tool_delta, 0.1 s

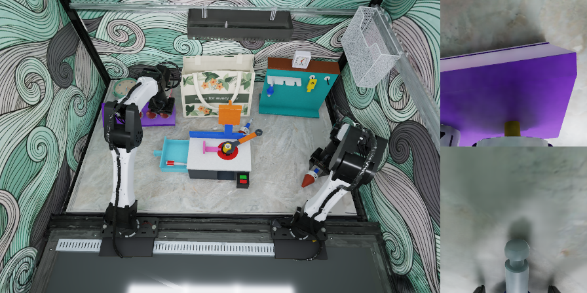R 411 913 427, -12 98 -13, 71 0 -70, 44. L -237 864 688, -3 98 17, 99 5 -12, 44. Camera 931, 1 86 51, 100 -1 0

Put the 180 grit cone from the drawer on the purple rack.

R500500500500500500499 L498495501508487496456
